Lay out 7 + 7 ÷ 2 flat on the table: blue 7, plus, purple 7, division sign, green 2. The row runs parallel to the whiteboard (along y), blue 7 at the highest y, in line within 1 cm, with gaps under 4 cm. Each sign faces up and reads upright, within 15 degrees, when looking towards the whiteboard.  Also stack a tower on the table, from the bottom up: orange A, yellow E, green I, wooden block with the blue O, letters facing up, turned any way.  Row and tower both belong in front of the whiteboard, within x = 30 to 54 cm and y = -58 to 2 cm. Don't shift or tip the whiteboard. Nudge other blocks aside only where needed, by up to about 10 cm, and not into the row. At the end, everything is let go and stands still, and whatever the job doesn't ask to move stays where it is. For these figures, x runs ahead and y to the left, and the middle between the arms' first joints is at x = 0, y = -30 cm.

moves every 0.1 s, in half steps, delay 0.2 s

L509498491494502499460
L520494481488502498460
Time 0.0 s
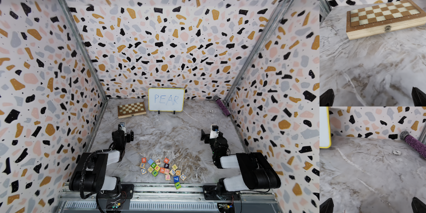C549 R593695370502525597600492500094 L441703369488547588599509508084

L547484456469512496475
L569474437455520496495
L580476417441532497500
L584500397428542501500
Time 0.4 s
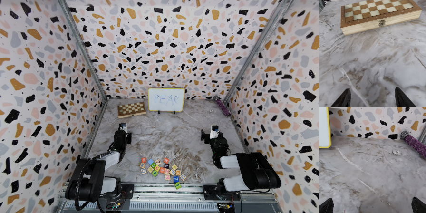C549 R593695370502525597600492500094 L447698365494553584600509502050

L585526376418554508500
L588534366415562515500
L589528364422572520500
L588518368429580525500
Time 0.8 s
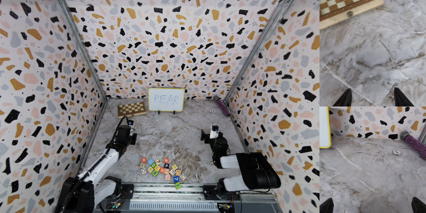C549 R593695370502525597600492500094 L462694354511575565597507475050

L584522370435586530500
L580522371442592536500
L577522373452598538500
L573518380459602540500
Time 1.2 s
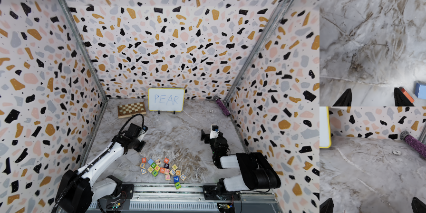C549 R593695370502525597600492500094 L478695337521592532576505436050

L572520386469606540500
L571520392477610539500
L562520401484608536500
L554518415492602531500
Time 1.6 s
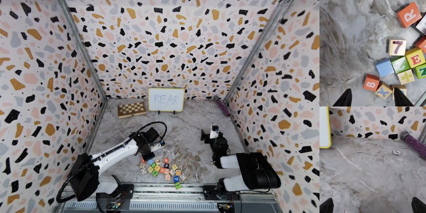C549 R593695370502525597600492500094 L494699320513599506529502404050

L533512441497578523500
L519506461500558516500
L501516480500534512500
L496528488499518510500
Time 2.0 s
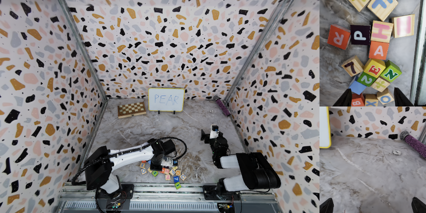C549 R593695370502525597600492500094 L504702308504600499484500401050

L493534493499510508500
L491538489499506508500
L489528491499504506500
L491518493499504506500
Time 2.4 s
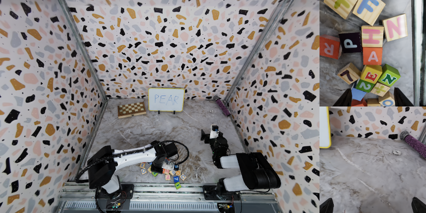C549 R593695370502525597600492500094 L504705307502600500478500403050

L491510495499502506500
L489508495499502506500
L487508494497502508500
L487508494497502508500
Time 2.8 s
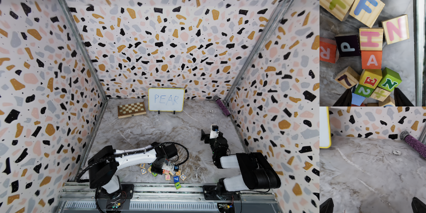C549 R593695370502525597600492500094 L505706307503600500477501403050

L487508494497502508500
L489504495499502506500
L491502495
L492502497
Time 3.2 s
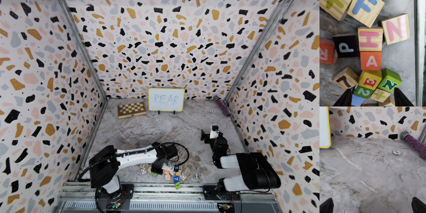C549 R593695370502525597600492500094 L504707307501600500477500403050

L494502499
L496500499
hold
hold
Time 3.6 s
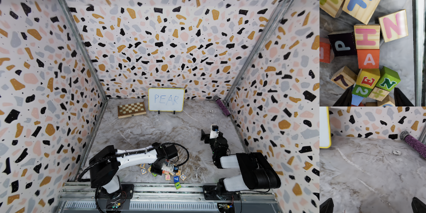C549 R593695370502525597600492500094 L503708307499600500476500403050

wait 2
L514510500
L528522500500502498500
L534528500
L536528501501502496500
L533526506503500492500
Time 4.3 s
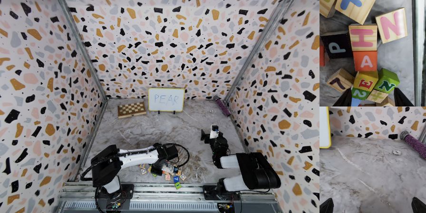C549 R593695370502525597600492500094 L504711306496600498475497403050

L525528507503500492500
L521526507503498494500
L517524506
L517514506
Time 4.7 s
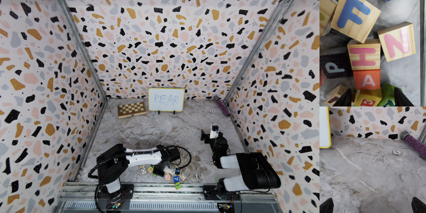C549 R593695370502525597600492500094 L506716306497600499474498404050

L515508504
L510504503
L508504501
L506504501
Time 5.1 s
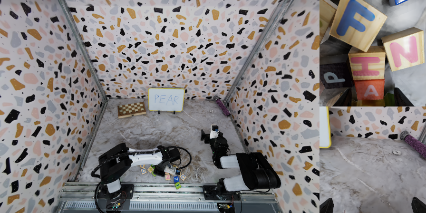C549 R593695370502525597600492500094 L507717307498600499474499404050

L506502501
L506502501
L504502499
hold
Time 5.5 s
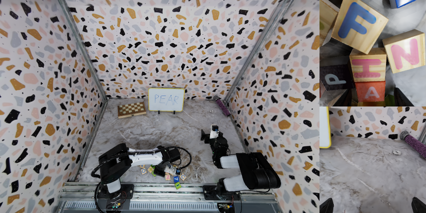C549 R593695370502525597600492500094 L508717307499600500474499403050

hold
hold
hold
L500500500500500500469
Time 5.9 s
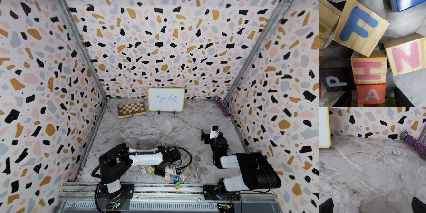C549 R593695370502525597600492500094 L508717307499600500474500403050

L500500500500500500469
L500500500500500500484
L500500500500500500491
L500500500500500500491
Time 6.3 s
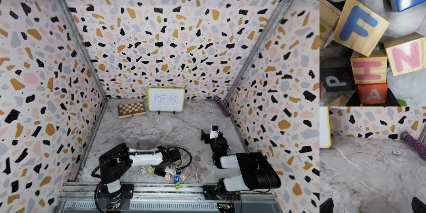C549 R593695370502525597600492500094 L508717306499600500474500403028

L500500500500500500491
L500470500
L500442500
L500422502
L506410503
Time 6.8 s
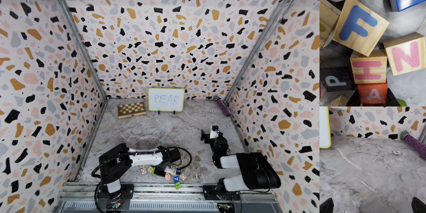C549 R593695370502525597600492500094 L508715306497600499475498403028

L492426513
L477448523500498498490
L443464556498494500490
L423470591500492498490
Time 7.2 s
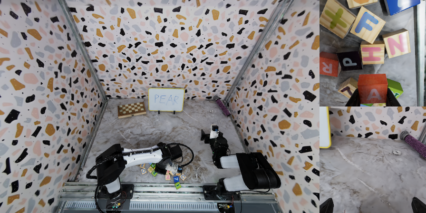C549 R593695370502525597600492500094 L508707307499600500475499403028

L405472611499490496490
L399476612499496496490
L399482610500500498490
L401486609500502498490
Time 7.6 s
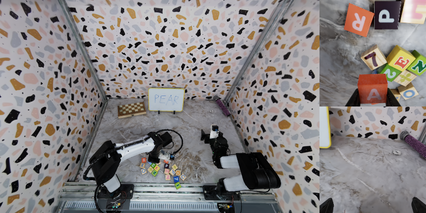C549 R593695370502525597600492500094 L491705327498600499489499401028

L406490613501502496490
L409494621501502496490
L409500623502502498490
L411502624502502498490
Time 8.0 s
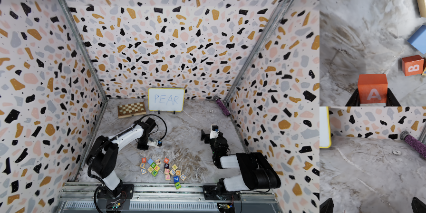C549 R593695370502525597600492500094 L476705343498600498496498400028

L418504615502502498490
L421506605502502498490
L441500578
L459496556502506498490
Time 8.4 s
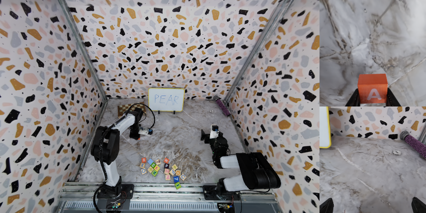C549 R593695370502525597600492500094 L461708363499600498502498400028

L482512533500506498490
L495530523500506498490
L499540520
L501540524
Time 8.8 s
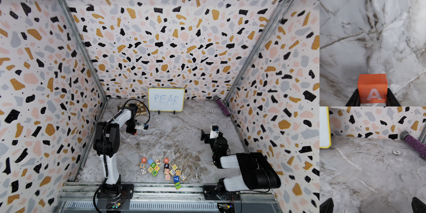C549 R593695370502525597600492500094 L457712370499600498501498400028

L498526518
L498516514
L497508508
L497504504
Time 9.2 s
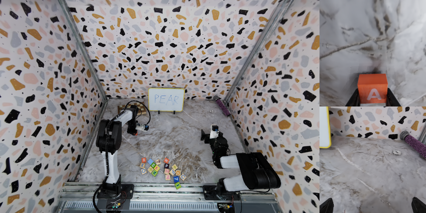C549 R593695370502525597600492500094 L457716372499600499500499400028

L496504502
L496502501
L496502499
hold
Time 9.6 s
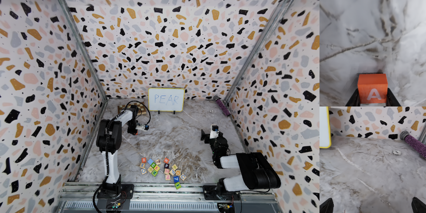C549 R593695370502525597600492500094 L457716373499600500500500400028

hold
hold
hold
hold
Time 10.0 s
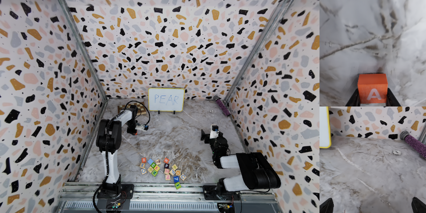C549 R593695370502525597600492500094 L456717373499600499499499400028

hold
hold
L502500500500500498514
L502498500500500500509
L502466500498500500505
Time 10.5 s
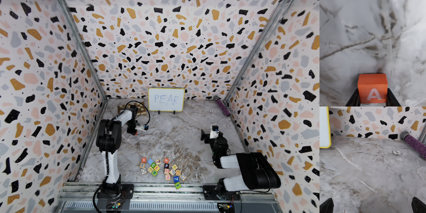C549 R593695370502525597600492500094 L456717373500600499499499400031

L500434500
L500414502
L501406504
L512426482502496500500
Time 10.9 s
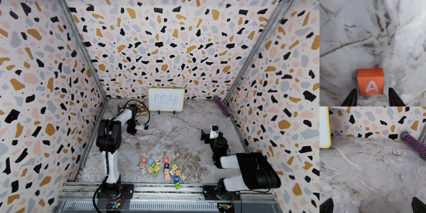C549 R593695370502525597600492500094 L456712373500600498499498400037

L522440469504494499500
L554452437504486499511
L583462409504478499511
L605468388504472499507
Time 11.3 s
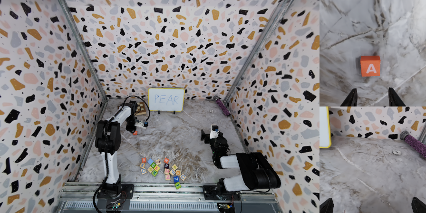C549 R593695370502525597600492500094 L458705370500600497501497400041

L609470389508464499500
L608476396512458498500
L606484398512454496500
L608492398512454496500
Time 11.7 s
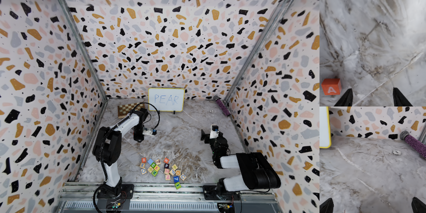C549 R593695370502525597600492500094 L475703349498600494509494401048

L608498398512452496500
L601500408511452495500
L594500415511452495500
L571496443511458493500
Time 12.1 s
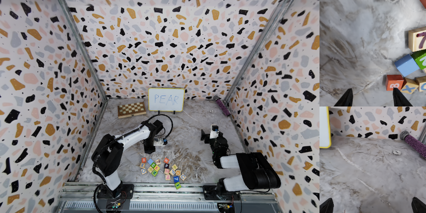C549 R593695370502525597600492500094 L493705330496600495522496403048

L552492465511464493500
L531504488509474493500
L518518498509482493500
L512524500507488495500
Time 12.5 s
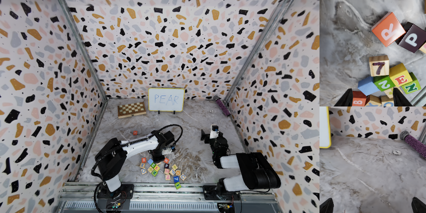C549 R593695370502525597600492500094 L502707321497600496536497407048

L512524500507492495500
L517512504507496495500
L515506506507498495500
L513500506507498495500
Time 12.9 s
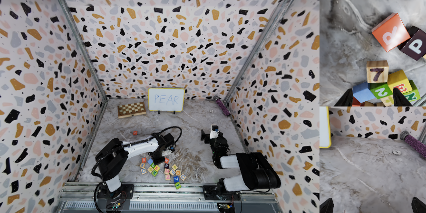C549 R593695370502525597600492500094 L502710320498600496540497408048

L511500505506498497500
L508498503506498497500
L506498503506498497500
L504498503
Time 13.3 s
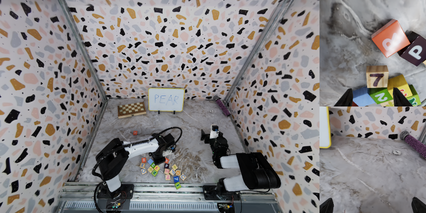C549 R593695370502525597600492500094 L503711320499600497540498408048

L503498506
L503496506
L501496504
L500496502
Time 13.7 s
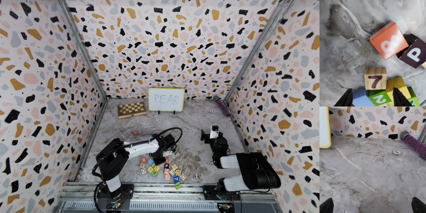C549 R593695370502525597600492500094 L503711320500600497541498409048

L498496502
L498496502
L498496502
L498496502
L500496500
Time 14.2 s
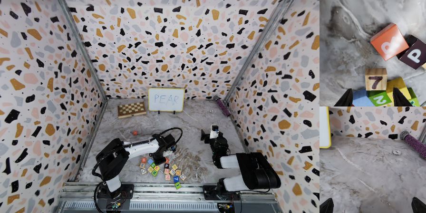C549 R593695370502525597600492500094 L503711320500600498541498409048

hold
hold
hold
hold
